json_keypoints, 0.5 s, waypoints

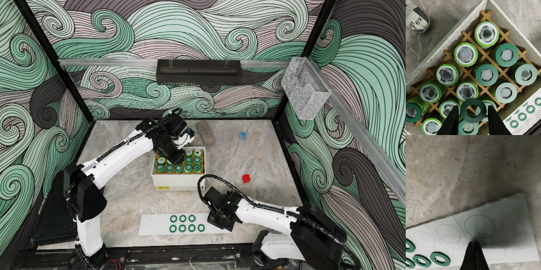R 122 -144 16, 7 17 -98, -41 -89 -18, 0. L 332 15 188, 21 -22 -95, -72 -69 0, 30. Camera -117 -58 865, 65 -4 -76, -3 -100 2
{"right": {"points": [114.0, -163.7, 134.1, 126.4, -134.9, 17.8, 118.1, -152.8, 14.2]}, "left": {"points": [307.2, 41.7, 302.4, 314.1, -2.5, 188.3, 350.4, 32.4, 188.1]}}

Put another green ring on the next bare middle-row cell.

{"right": {"points": [109.1, -170.5, 125.4, 116.2, -148.7, 7.2, 107.8, -166.8, 5.1]}, "left": {"points": [310.7, 42.6, 299.6, 318.2, -0.4, 185.3, 353.0, 33.2, 185.2]}}
